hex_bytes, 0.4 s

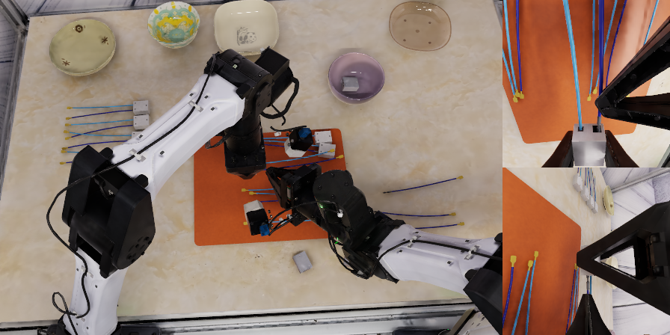R 13 757 289, -64 40 65, -6 -87 48, 1. L -36 759 304, 1 99 -14, 9 -14 -99, 24. Camera 853, -3 93 37, 100 4 0

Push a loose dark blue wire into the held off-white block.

87F80E83C7F18237F6FFF8248077FF7EE82A805FFF
